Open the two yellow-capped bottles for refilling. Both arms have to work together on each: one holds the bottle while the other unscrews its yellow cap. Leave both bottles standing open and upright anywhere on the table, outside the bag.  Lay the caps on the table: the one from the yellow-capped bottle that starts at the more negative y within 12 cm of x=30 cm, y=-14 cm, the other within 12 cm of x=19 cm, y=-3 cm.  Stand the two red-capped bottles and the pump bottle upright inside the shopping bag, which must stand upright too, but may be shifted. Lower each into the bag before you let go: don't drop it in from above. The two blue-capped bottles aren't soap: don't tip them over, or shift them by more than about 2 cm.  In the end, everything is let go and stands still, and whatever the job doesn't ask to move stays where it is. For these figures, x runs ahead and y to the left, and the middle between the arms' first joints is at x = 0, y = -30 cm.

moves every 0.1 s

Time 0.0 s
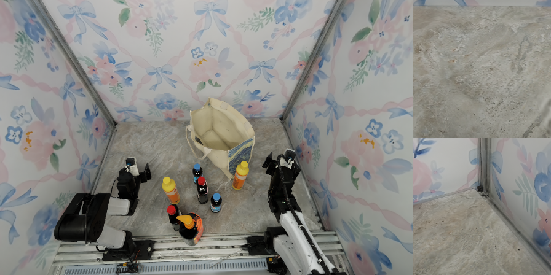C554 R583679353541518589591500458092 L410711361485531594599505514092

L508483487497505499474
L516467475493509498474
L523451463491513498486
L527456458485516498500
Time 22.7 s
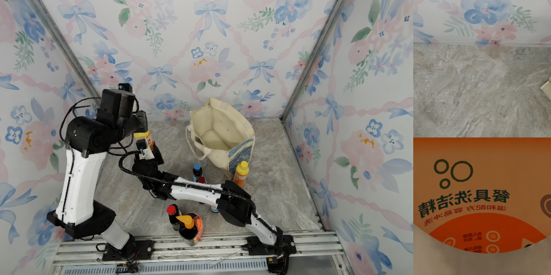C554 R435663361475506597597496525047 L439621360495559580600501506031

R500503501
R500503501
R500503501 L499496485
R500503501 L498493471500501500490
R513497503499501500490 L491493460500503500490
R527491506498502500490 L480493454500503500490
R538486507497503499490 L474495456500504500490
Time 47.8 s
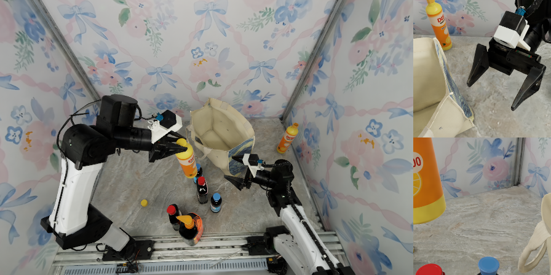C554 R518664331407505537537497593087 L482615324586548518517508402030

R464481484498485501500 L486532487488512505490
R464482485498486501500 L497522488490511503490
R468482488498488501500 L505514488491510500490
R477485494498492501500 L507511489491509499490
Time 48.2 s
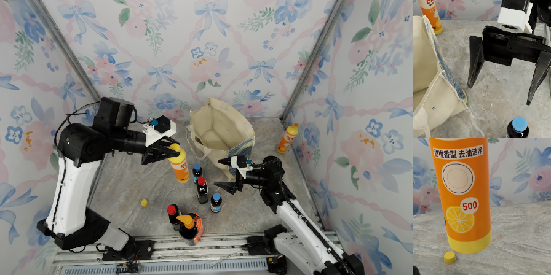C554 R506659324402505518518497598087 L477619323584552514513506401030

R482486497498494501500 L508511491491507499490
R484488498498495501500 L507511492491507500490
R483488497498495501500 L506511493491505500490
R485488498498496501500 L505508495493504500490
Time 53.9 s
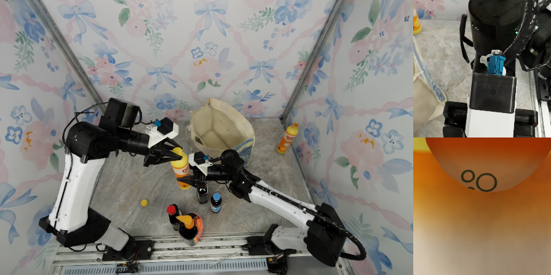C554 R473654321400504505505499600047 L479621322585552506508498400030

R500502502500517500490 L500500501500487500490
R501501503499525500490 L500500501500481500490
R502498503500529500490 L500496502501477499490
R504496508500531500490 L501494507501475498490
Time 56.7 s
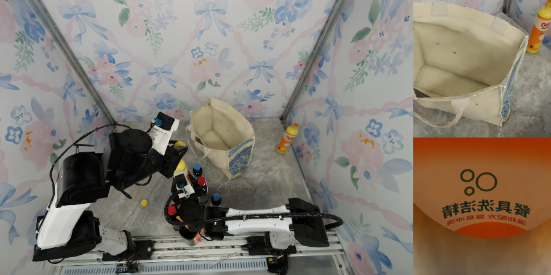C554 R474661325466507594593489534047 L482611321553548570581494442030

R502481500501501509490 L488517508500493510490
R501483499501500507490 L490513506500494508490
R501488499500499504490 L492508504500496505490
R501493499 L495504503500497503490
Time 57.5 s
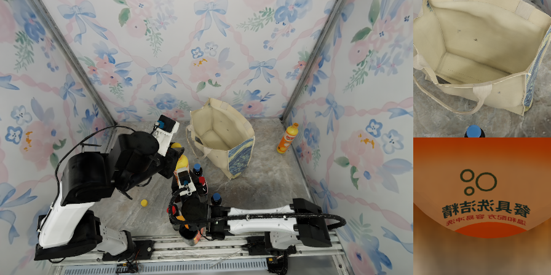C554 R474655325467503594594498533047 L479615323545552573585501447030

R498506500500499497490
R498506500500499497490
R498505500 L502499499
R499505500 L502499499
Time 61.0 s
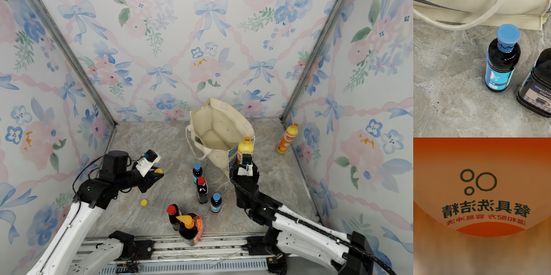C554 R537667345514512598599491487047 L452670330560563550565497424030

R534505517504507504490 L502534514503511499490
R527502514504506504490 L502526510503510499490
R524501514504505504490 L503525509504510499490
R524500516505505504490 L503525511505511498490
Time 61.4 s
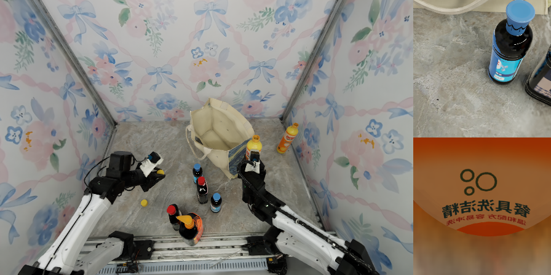C554 R547672350521513597598491480047 L452681334562564545561497421030

R531503519506507504490 L501535514503511499490
R525501516505506503490 L501528510502509499490
R523501516505505503490 L502525509504510499490
R523499518507505504490 L502525510505510498490
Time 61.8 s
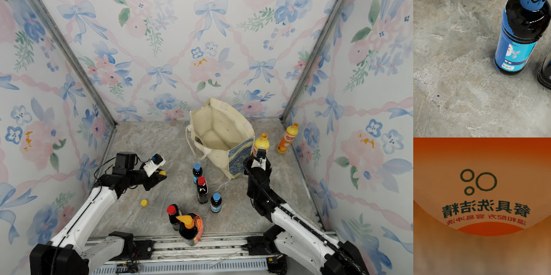C554 R557677355529515595595490472047 L451692338563566541556497418030

R530501521507507504490 L501535511504510498490
R525499517507506503490 L501529507502508498490
R523497517508505503490 L501527507504508498490
R525495518509505503490 L502526509505509498490
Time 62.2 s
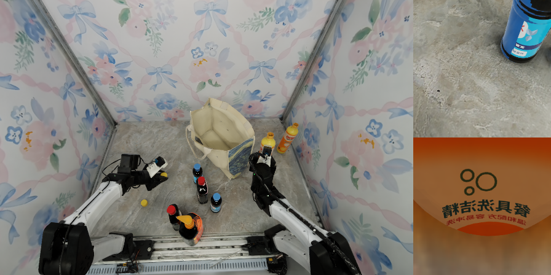C554 R565682360536516592593490465047 L450702341564567538553497415030

R530497522510507503490 L501536509504509498490
R525495516509506503490 L501529505502507498490
R524496517510505503490 L501527503503507497490
R526495518511506502490 L502524504505506497490
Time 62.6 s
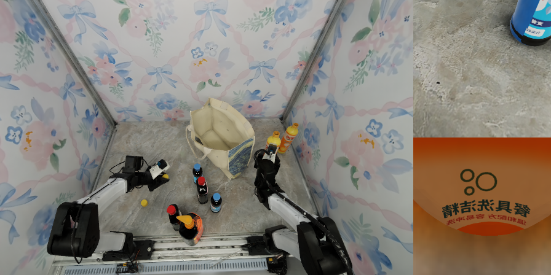C554 R575688365543517589590490458047 L449714344565568534549497413030

R532498522511507502490 L502533503503506497490
R525494516510506501490 L502525500502505497490
R523492516512505501490 L502518501503504497490
R523491519514505501490 L502513501504504496490
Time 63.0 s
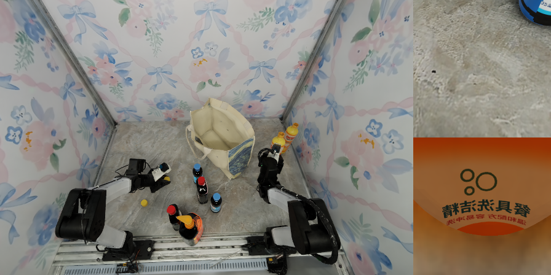C554 R583696370549519585587489452047 L449723346565568533547498412030

R528498523514507501490 L502518498503504496490
R523493518513506500490 L502515495501503497490
R517491517515505500490 L502512495501503497490
R513488516517503500490 L502509496502503496490
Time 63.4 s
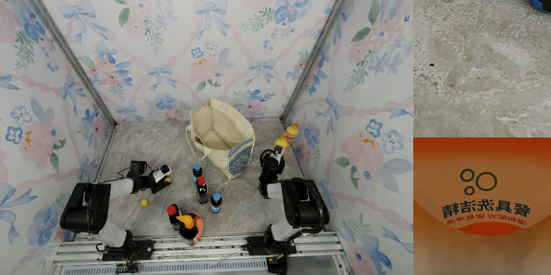C554 R589704372553522582585488448047 L449728346566567534547499412030

R514492516517503500490 L502512495501503497490
R513491512514503500490 L502510493500503497490
R510488510514503500490 L502504494500503497490
R506484510515502500490 L502501494501503497490
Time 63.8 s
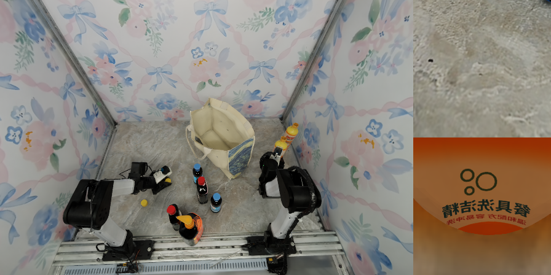C554 R592710375554520581584489447047 L449731346566567534547500411030

R506488509514502500490 L502501493500503497490
R506490507512502500490 L502502492499503497490
R506492505510502500490 L502502491498503497490
R505495504508502500490 L501502492498502497490
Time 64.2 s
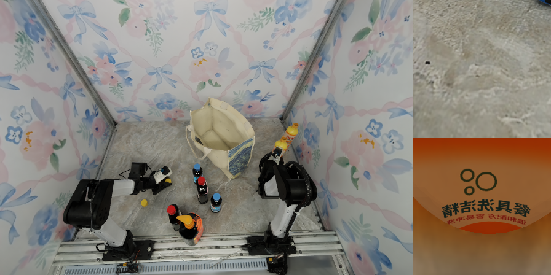C554 R592710376555515582584493446047 L449731346567566534545500411030

R505498503507502501490 L501501494
R504501503506502502490 L501501496
R504504502504501502490
R504504501503501502490
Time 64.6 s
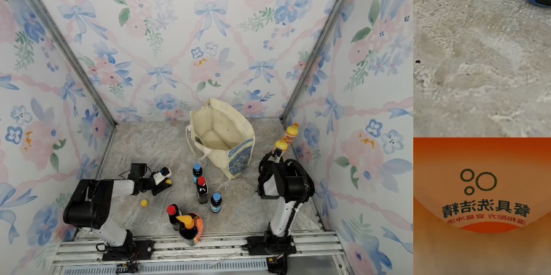C554 R592710377555511583584495445047 L449731345569565533544498410030

R504504500502501502490
R504504500
R504504500
R504504500
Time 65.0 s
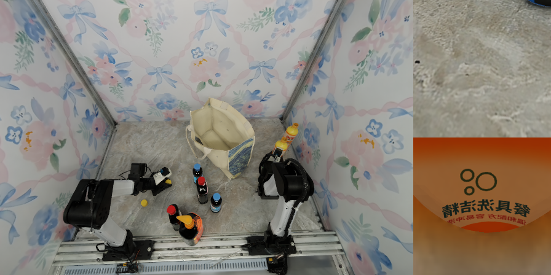C554 R592710377555510583583496445047 L449731345569565533544498410030

R503504500
R502504500
R501503500
R501503500
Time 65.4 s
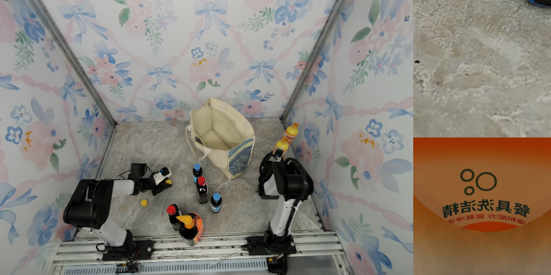C554 R593711377555510583583498445047 L449731345569565533544498410030

R500503500
R500503500
R500503500
R500503500
R500503500
R500503499
R500503499
R500503499499500500540 L499500500500500500526
R500503499499500500540 L499500500500500500526
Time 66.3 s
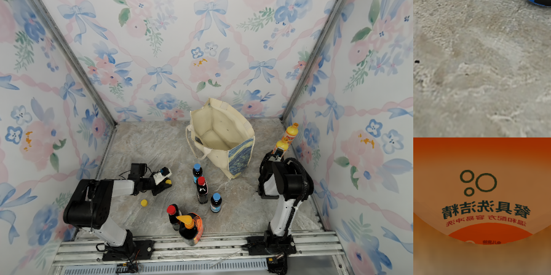C554 R593710378555510583583498444052 L449731345569565533544498410032

R500503499499500500534 L499500500500500500523
R500505498
R499505498
R499505498
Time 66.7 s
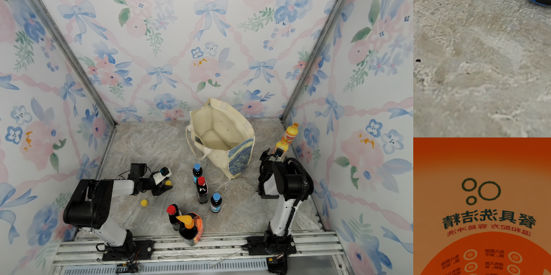C554 R593710378555509583583498444086 L449731345569565533545498410055

R499504498
R494500490497500501500 L495489498
R488496482496500501500 L489478495
R483490474496501502500 L485465492
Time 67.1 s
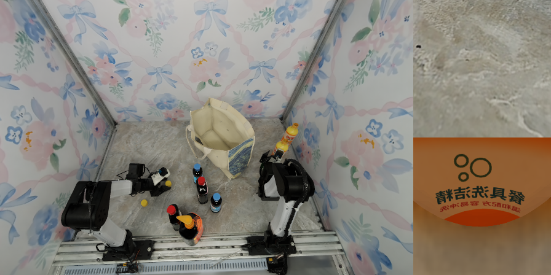C554 R592711374555512582583497445086 L446729343568566532546496411055

R479482473497501503500 L485454491503503499500
R484485479498501502500 L491461493503504499500
R486491476495502502500 L494462488501507499500
R486496473493502502500 L497462481499509498500
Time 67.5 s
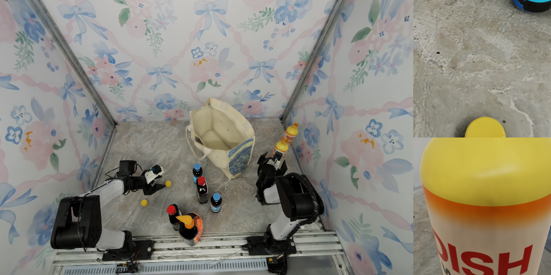C554 R586704368554513583584499445086 L442719341568566533545498410055

R481494468492502503500 L496455478500510498500
R488495475494502502500 L499463482501508498500
R488498473492503502500 L505465476501511497500
R487502469490503501500 L510466470500514497500
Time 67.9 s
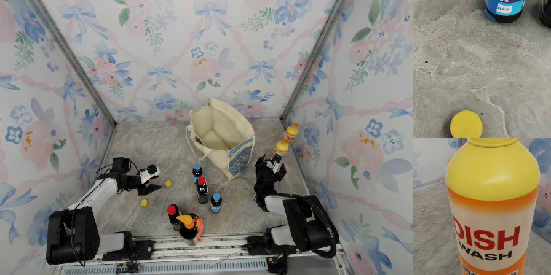C554 R580699361553516583584501446086 L441709336571565527537498407055

R481498464490502501500 L512459468501517497500
R489500471492503501500 L510464476502513497500
R500508480492505498500 L512466473501515496500
R506514489494505496500 L515467468500516496500
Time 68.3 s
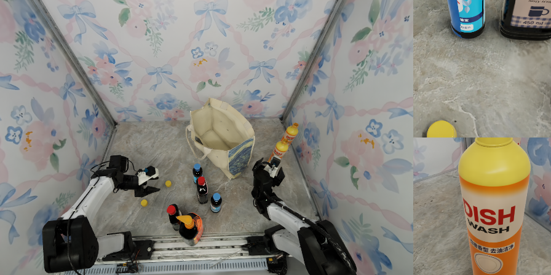C554 R576696354552519583584502446086 L443701330574564520527499404055

R504509494498503495500 L517462465501518496500
R510508506503502494500 L520458462502520495500
R516505519507501493500 L520458460501521495500
R520503527510500493500 L520460460500520495500
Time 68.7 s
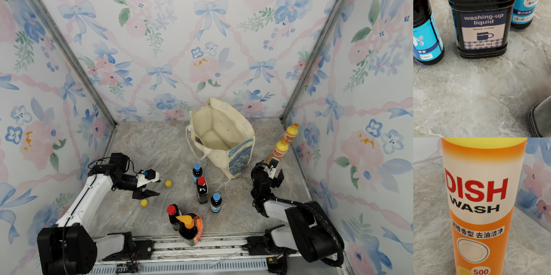C554 R580705356557521579582493443086 L448691321578562506508500400055

R512492521512498495500 L520460459500520495500
R501477514514496497500 L520460457499520495500
R496472508513496498500 L519461458499519495500
R496480504508498499500 L521465457499519495500
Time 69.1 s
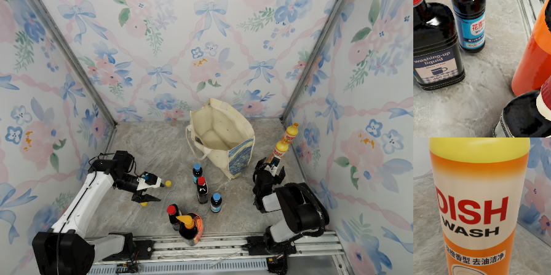C554 R583704360557513581582496443086 L453682313579561493491500400055

R497488502504498499500 L524469456498520494500
R498492501 L522473459498518495500
R498493500 L524477461498518494500
R499495500 L524481464499517494500
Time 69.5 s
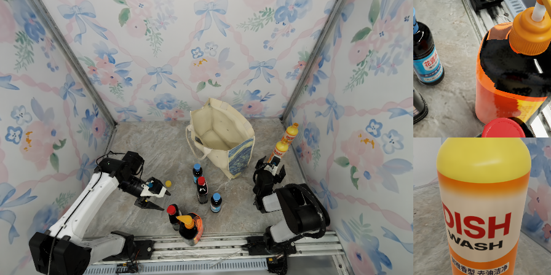C554 R582702361556510582583498444086 L461677301577558473468499405055

L522483468499516494500
L520486476498513494500
L518489482498511494500
L517492486497510495500
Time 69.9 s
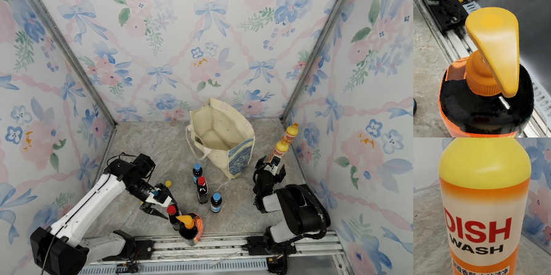C554 R582701361556510582583498444086 L467676294574555461453499412055

L516493489498508495500
L513493492498506496500
L512492495499506495500
L511493497497506496500
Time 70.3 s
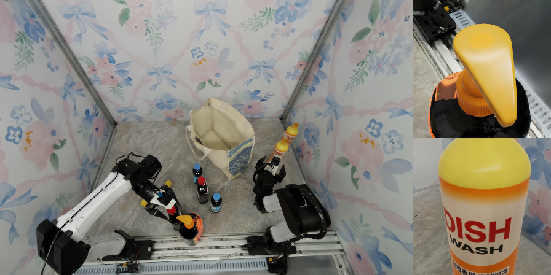C554 R582701361556510582583498444086 L470677292572553454447498415055

L512493497497507495500
L512492497498508494500
L510491495499508494500
L507490495499506495500
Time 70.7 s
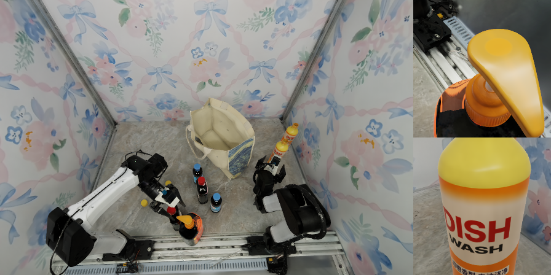C554 R582701361556510582583498444086 L473678293570550449442498418055

L504489494499504496500
L502489494499502497500
L502490494499502498500
L502490494498502498500
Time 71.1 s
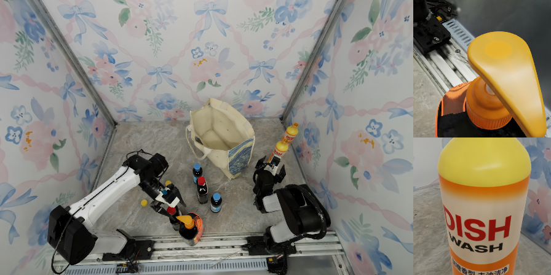C554 R582701361556510582583498444086 L473677293570550448441499419055

L502490494498502498500
L501492495
L500495496
L500498498
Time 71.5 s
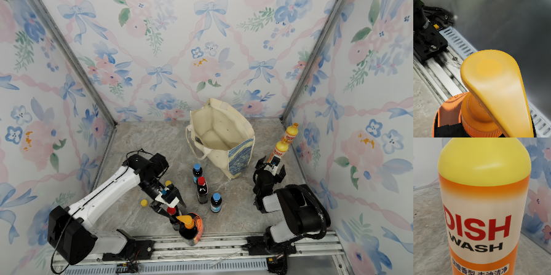C554 R582702361556510582583497444086 L474675292570548447440499420055

hold
hold
hold
hold
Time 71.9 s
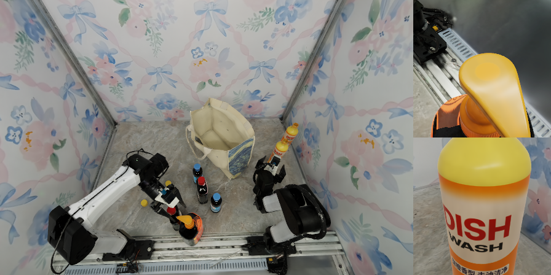C554 R582702361556510582583497444086 L474675291570548446440498420055

L508506493501499500514
L515510488501499500514
L515511487501499500508
L515510492
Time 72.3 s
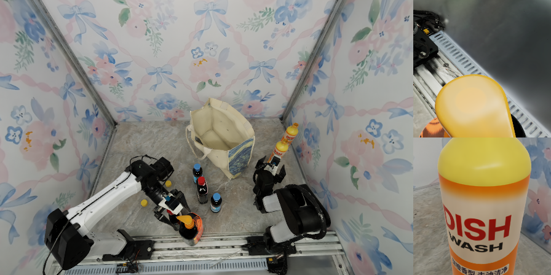C554 R582702361556510582583497444086 L477677287568548445437499422069

L515510496500496500500
L514511495500496500500
L511508497500496499500
L509506499501496499500
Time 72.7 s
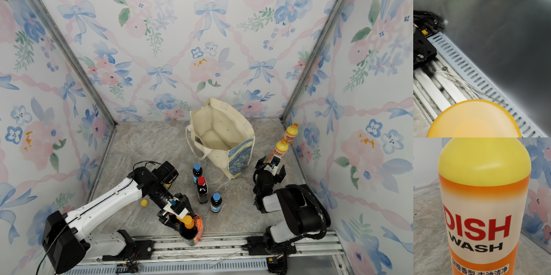C554 R582702361556510582583497444086 L481680285568548445438498421069

L509505500501497499500
L508506499
L508506498
L507507498502497499500
